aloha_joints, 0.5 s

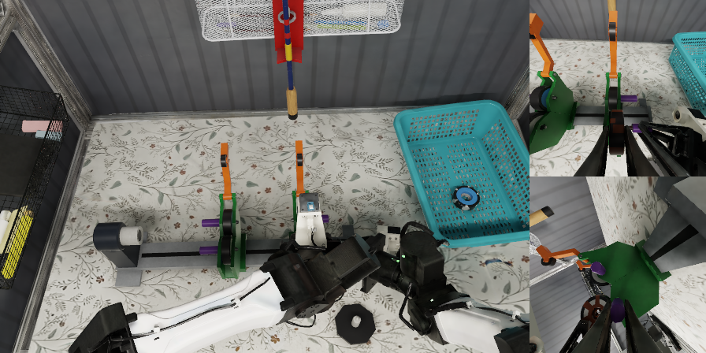R joints 19 88 24 43 -33 101, 316 -89 116, 54 78 -33, -50 -2 -87, 16. L joints -62 108 87 -42 -43 -52, 309 -33 184, 77 1 -64, 2 -100 1, 18. Camera -16 -7 924, 53 7 -85, 2 -100 -7
[-1.084, 1.881, 1.518, -0.726, -0.753, -0.916, 0.20, 0.326, 1.540, 0.412, 0.744, -0.572, 1.755, 0.18]

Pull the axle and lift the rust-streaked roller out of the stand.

[-1.096, 1.869, 1.603, -0.834, -0.758, -0.848, 0.14, 0.326, 1.576, 0.394, 0.788, -0.573, 1.755, 0.46]
